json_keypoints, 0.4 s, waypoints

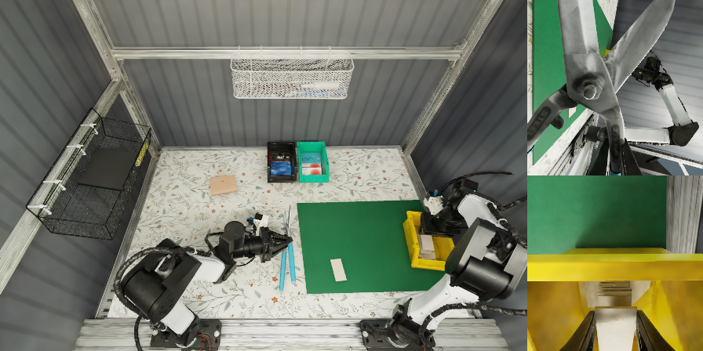R 291 -478 61, 12 -2 -99, -14 -99 0, 35. L 233 2 128, 20 -97 -16, 20 -12 97, 13. Camera -108 61 900, 61 2 -79, 0 -100 -2
{"right": {"points": [276.4, -476.6, 180.5, 294.8, -451.2, 61.5, 287.0, -505.5, 61.3]}, "left": {"points": [208.5, 118.3, 147.3, 235.9, 0.4, 144.0, 229.4, 4.2, 112.3]}}

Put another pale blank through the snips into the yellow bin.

{"right": {"points": [272.9, -475.6, 174.5, 289.6, -455.7, 55.4, 283.8, -498.9, 55.3]}, "left": {"points": [209.2, 118.3, 148.2, 235.3, 1.2, 138.3, 231.2, 3.6, 118.9]}}
